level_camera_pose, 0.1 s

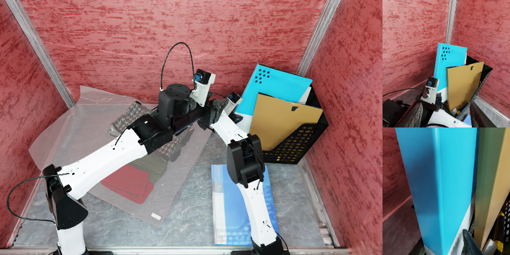R 200 696 642, 84 35 42, 47 -5 -88, 35. L 82 466 500, 72 15 68, 70 -12 -71, 61. Camera 872, 0 77 64, 100 -1 0
R550674411584535542547495412035 L521616375572515568570488429061

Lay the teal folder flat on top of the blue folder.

R544673410581534547551496414032 L521616375572515568570488429060
